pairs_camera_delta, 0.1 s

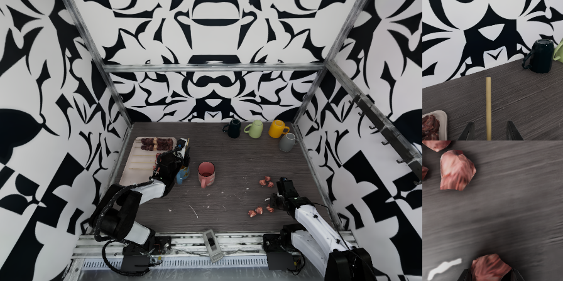R 333 308 900, 8 27 96, 98 14 -12, 37. L -127 37 907, 31 -62 72, 93 35 -10, 32. Camera 909, 1 -62 -78

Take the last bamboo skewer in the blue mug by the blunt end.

R: position x=-1 y=-4 z=+3 rotation rx=+1.4 ry=-0.7 rz=-0.1 grip=-1 | L: position x=+2 y=-9 z=+6 rotation rx=+0.7 ry=+0.3 rz=-0.4 grip=+1
